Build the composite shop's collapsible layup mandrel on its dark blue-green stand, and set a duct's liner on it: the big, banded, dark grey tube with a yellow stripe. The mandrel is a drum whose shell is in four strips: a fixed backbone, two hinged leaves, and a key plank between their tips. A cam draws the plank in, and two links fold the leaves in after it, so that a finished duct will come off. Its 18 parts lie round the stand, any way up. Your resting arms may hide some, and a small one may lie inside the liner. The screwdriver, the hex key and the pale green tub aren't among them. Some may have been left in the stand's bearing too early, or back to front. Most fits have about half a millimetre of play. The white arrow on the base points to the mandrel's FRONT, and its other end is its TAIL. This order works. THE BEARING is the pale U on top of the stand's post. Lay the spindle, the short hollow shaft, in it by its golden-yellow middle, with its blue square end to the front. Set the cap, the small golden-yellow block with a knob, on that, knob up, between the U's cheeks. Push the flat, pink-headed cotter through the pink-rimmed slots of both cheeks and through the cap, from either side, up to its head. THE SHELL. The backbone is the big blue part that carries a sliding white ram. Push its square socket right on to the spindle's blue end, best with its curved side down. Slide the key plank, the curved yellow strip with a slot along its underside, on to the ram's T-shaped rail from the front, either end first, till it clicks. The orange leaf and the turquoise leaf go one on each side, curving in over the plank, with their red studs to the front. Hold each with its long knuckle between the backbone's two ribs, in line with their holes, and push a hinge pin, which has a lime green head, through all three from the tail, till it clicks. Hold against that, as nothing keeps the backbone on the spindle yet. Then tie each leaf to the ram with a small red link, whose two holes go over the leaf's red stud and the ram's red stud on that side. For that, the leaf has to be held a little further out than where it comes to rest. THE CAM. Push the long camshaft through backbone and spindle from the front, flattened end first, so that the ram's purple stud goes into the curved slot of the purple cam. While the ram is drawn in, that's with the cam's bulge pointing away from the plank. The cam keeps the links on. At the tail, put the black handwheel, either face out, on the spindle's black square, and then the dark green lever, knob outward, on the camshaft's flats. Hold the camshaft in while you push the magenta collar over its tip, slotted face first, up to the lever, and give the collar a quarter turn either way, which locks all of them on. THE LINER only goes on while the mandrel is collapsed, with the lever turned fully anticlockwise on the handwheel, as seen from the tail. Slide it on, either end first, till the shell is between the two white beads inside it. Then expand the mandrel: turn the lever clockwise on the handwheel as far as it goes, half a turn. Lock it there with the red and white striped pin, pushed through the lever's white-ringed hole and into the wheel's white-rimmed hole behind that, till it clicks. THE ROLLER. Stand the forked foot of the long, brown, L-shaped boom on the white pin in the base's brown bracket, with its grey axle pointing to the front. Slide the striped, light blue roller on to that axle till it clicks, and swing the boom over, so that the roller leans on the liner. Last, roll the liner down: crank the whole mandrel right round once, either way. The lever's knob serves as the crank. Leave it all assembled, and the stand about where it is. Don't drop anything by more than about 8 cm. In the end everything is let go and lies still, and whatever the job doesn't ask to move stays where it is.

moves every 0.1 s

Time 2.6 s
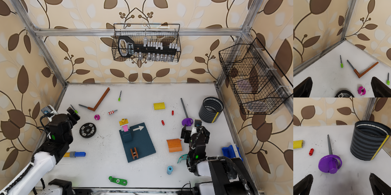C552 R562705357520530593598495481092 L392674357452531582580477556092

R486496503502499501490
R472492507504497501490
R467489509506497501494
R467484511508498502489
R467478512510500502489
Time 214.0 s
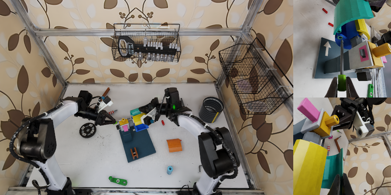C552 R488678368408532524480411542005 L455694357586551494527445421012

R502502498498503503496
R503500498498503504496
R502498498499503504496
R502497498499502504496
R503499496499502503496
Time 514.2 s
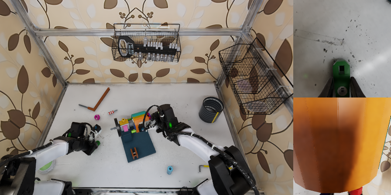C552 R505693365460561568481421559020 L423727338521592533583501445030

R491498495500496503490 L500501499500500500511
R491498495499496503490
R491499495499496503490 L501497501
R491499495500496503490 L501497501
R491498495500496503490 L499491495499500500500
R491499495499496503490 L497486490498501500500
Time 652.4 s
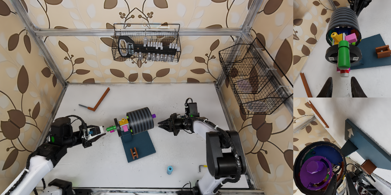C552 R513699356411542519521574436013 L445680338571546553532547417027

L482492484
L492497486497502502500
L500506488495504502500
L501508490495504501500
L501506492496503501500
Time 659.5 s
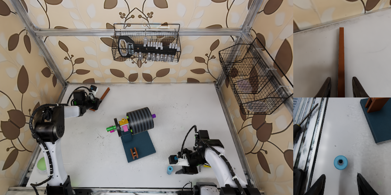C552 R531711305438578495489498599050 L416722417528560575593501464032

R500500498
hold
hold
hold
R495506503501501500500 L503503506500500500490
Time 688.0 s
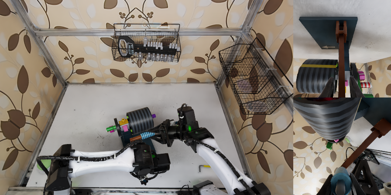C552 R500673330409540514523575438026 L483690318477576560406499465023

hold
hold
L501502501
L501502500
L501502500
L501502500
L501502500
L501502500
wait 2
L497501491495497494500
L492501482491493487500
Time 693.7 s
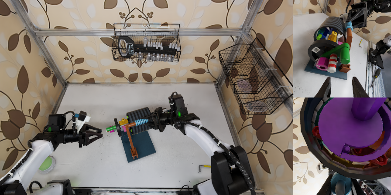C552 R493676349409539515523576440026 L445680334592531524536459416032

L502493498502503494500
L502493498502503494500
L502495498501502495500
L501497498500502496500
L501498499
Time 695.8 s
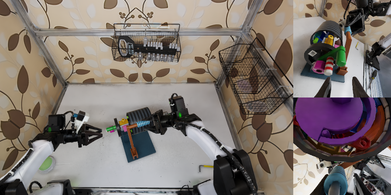C552 R494676344409541510525571434039 L446678333594525522531457415032

R521479487505498501500
R525477491506499501500
R522478495507500501500
R519477498508500501500
R516477500508500501500
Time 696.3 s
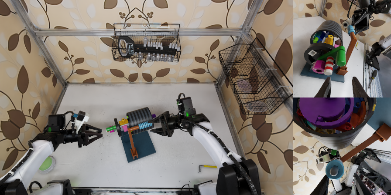C552 R501674340409542508525569432039 L446678333594525522531457415032

R515477503509500501500
R513476504510500502500
R511477504511500502500
R510477504511500502500
R510477504511500502500
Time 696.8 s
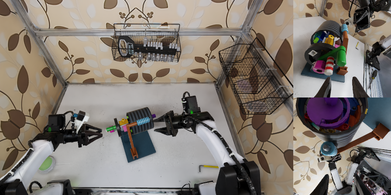C552 R506672340410542509525568431039 L446678334594525522532457415032

R510475504511500502500
R508477504511500502500
R505479504511500501500
R503480503511500501500
R502481504511500501500
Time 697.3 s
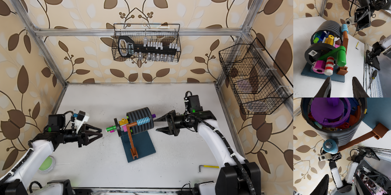C552 R507671340409541509524568431039 L446678334594525522532457415032

R502480505511500501500
R502481505511500501500
R502483505509500501500
R502490504506500501500
R501496503503500501500
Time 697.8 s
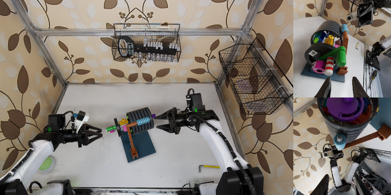C552 R508666340409539512524574437039 L446678334594525522532457415032

hold
hold
hold
hold
hold
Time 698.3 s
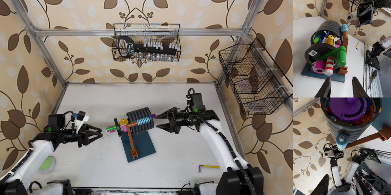C552 R508665341409539513523575439039 L446678334594525522532457415032

R500502500
R500502500 L504499505501499500495
R500502500 L509498509501498500495
R500502500 L513498510502498500495
R500502500 L516500508
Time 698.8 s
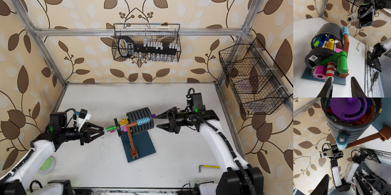C552 R508665341409539513523575439039 L448677336594525523532458415027

R500502500 L514503505
R500502500 L513502505
R500502500 L511502503500499500500
R500502500 L510503501
R500502500 L506504500500500500495
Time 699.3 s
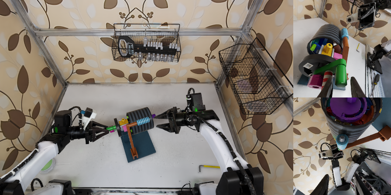C552 R508665341409539513523575439039 L453677337594525522531459415025

R500502500 L503505500500500500495
R500502500 L501506499499499500494
L501506499499499500494
L501506499500500500494
L501506498500500500494
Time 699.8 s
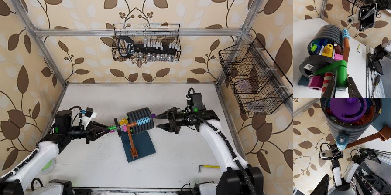C552 R508666341409539513523575439039 L453677337594525523532459415018

L501505497500500500495
L501505498499500500495
L502507495499500501507
L504510492
L505514488
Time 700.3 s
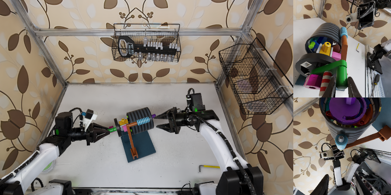C552 R508666341409539513523575438039 L454679335594524522531458415017

L506516487500499501500
L505517489
L504515492
L503513496503498500500
L503513496504498500500
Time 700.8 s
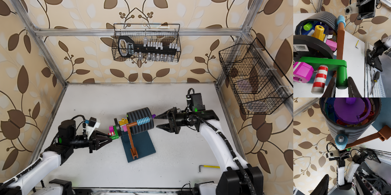C552 R508666341409539513523575438039 L456686330594525522531457415017

L503515497503499500500
L502514499503499500500
L501515500
L501517501503500500500
L500517503
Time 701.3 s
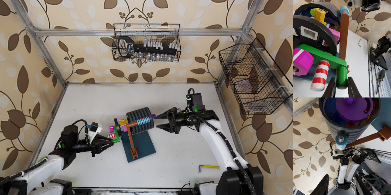C552 R508666341409539513523575438039 L456694329594525524533459415017

L500517504
L499517506
L498516506502502499500
L497516508502502499500
L496517510
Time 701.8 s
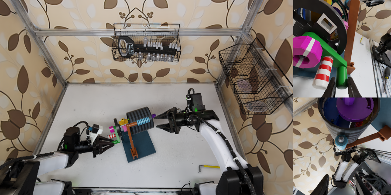C552 R508666341409539513523575438039 L456700331595523523530461413017

L496518511
L496518512497499502500
L496518513495497503500
L496517513493496504500
L495518514491495505500
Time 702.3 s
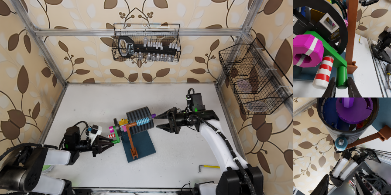C552 R508666341409539513523575438039 L455702332596518519525466409017

L495519516490494505500
L494521518490493505500
L493522520489492506500
L493523522489491507500
L493523522489490507500
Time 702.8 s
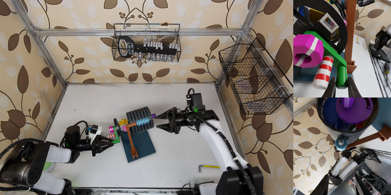C552 R508666341409539513523575438039 L455702332597516516521466408017

L493523522488489508500
L493522522489489508500
L493521522488489508500
L493522522488488508500
L493522522488488509500
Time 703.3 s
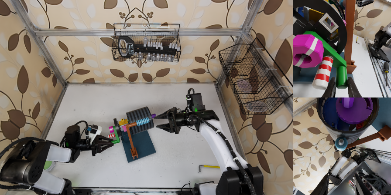C552 R508666341409539513523575438039 L455702332598515515520467408017

L493522522488488509500
L493523522488488509500
L493522522488488509500
L493522522488488509500
L493522522487488509500
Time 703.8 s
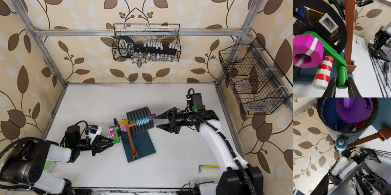C552 R508666341409539513523575438039 L455702332598515515519467408017

L493522522487488509500
L494522521487488509500
L500500500500500500500
hold
L501498497
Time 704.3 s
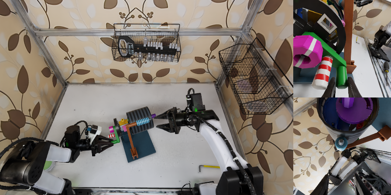C552 R508666341409539513523575438039 L455702332598515515519468407018

L501500498
L501501498497499501500
L501502499497500500500
L501502499497500500500
L501502499496500500500
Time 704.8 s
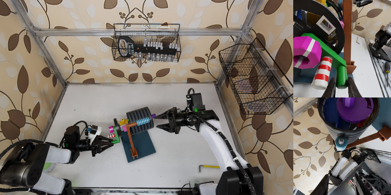C552 R508666341409539513523575438039 L455701332597515516520469407018

L501502499496500500500
L501502499497500500500
L500502499497500500500
L500503501497497502500
L500504502496495504500
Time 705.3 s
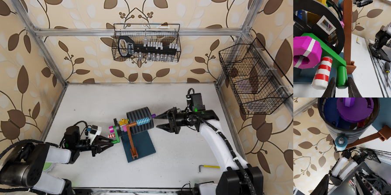C552 R508666341409539513523575438039 L455701332597516517521469407018

L501504502496493505500
L501505502496492506500
L500506502497492506500
L500506503497492506500
L500505503498492505500
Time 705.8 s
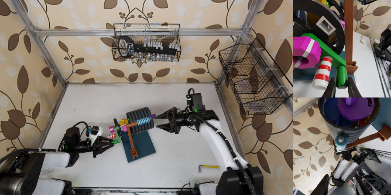C552 R508666341409539513523575438039 L456701331595521523528470409018

L500504502498492505500
L499506505500494505500
L497509508502495504500
L496512511503496504500
L495513513504496504500
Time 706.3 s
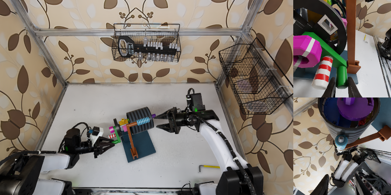C552 R508666341409539513523575438039 L456702332594523526532474409018

L494513515505496505500
L493513516505496505500
L492513518504496505500
L491513521504495505500
L490513523502494505500
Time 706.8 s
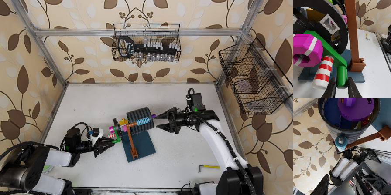C552 R508666341409539513523575438039 L455705334594522527531483406017

L490513525502493506500
L490510522503495505500
L491506518506497504500
L492505516506497504500
L493503515505498503500
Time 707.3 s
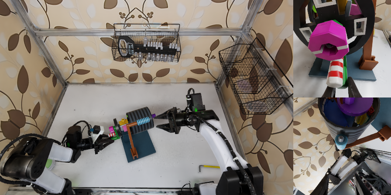C552 R508666341409539513523575438039 L453708340592525531535485408018

L493502514505498503500
L492502516505497503500
L493502513504498503500
L494501511504498502500
L495501509503498502500
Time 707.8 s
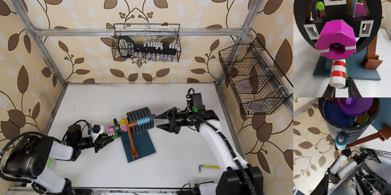C552 R508666341409539513523575438039 L452708342591526531535488407018

L495501509503498502500
L495500509503498502500
L495500509502498502500
L496500508502498501500
L497500506
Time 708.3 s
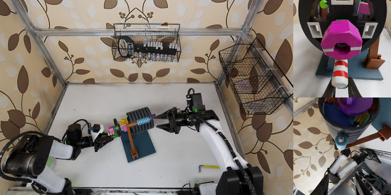C552 R508666341409539513523575438039 L452709343591526532536489407018

L497500504
L498500502
hold
hold
hold
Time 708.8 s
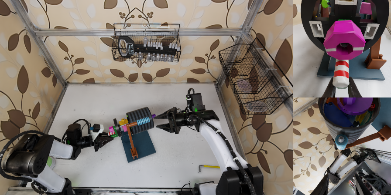C552 R508666341409539513523575438039 L451709344591526533536490407018

hold
hold
hold
hold
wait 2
L498498504507500502500
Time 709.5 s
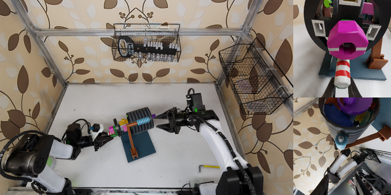C552 R508666341409539513523575438039 L451708344590526534537491408018

L495497510515500504500
L494496513520500505500
L494495515522500506500
L493493516522500506500
L493491518522500506500
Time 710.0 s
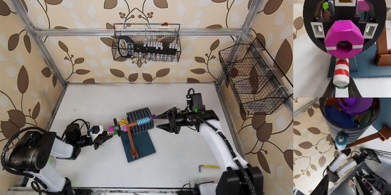C552 R508666341409539513523575438039 L450708347590523537536511407018

L493489520523500506500
L493488520523500506500
L493486521524500506500
L493484520525500506500
L493481520525500506500
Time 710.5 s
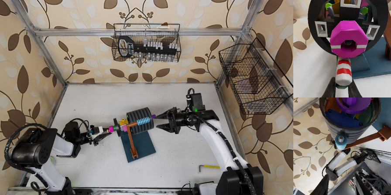C552 R508666341409539513523575438039 L448707351589520541533534412018

L494479519525500505500
L494477518525501504500
L494474519525502503500
L495471517523503502500
L496470516521504500500
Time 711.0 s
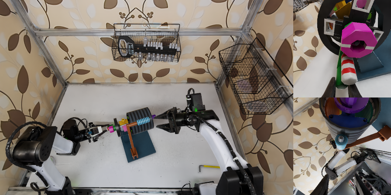C552 R508666341409539513523575438039 L446703356589515543530552420018

L496472513518504499500
L497473512516505498500
L498477509513504498500
L499480507511503498500
L500483505508502499500
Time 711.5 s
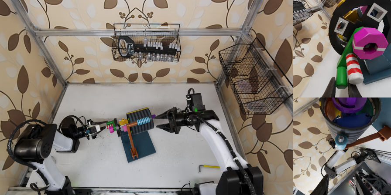C552 R508666341409539513523575438039 L445699358590510542528559424018

L500485505507502499500
L500485504506501499500
L500485504506501499500
L500487504506501499500
L501489503505501500500
